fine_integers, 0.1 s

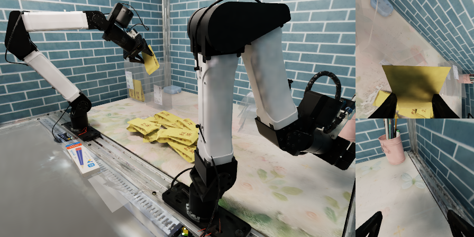R 347 -468 96, 89 -26 -37, -31 -95 -10, 92. L 302 235 270, 81 -11 -58, 33 -73 60, 50. Camera -292 -502 377, 67 63 -39, 68 -73 0
34682,-46825,9645,24771,-4790,17009,9240,30204,23474,27019,23240,8318,11248,4968

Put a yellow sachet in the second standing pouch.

34686,-46803,9644,24774,-4781,16994,9240,31947,25237,31778,22014,6186,14819,3862
